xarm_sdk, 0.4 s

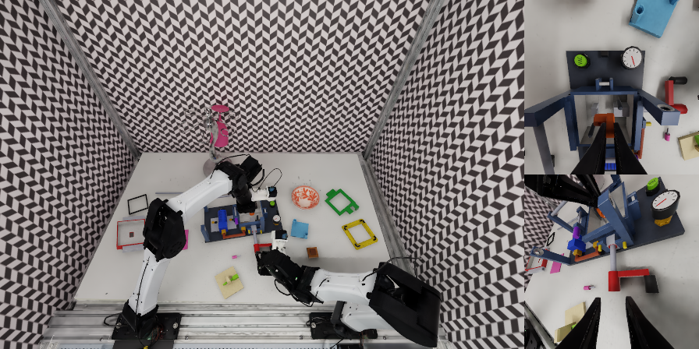R 205 -56 53, 64 47 -60, 13 -84 -52, 34. L 369 -16 88, 5 -24 -97, -98 -17 -1, 9. Camera -107 -60 880, 63 0 -77, 0 -100 -1
right.set_servo_cartesian([205.4, -56.3, 53.1, -139.3, -37.1, -18.5])
right.set_gripper_position(325)
left.set_servo_cartesian([369.3, -16.0, 87.8, -179.6, -14.0, -80.1])
left.set_gripper_position(85)

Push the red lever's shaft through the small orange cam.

right.set_servo_cartesian([212.8, -52.2, 42.8, -138.7, -36.5, -18.4])
right.set_gripper_position(317)
left.set_servo_cartesian([369.3, -16.0, 88.9, -179.5, -14.1, -80.2])
left.set_gripper_position(0)
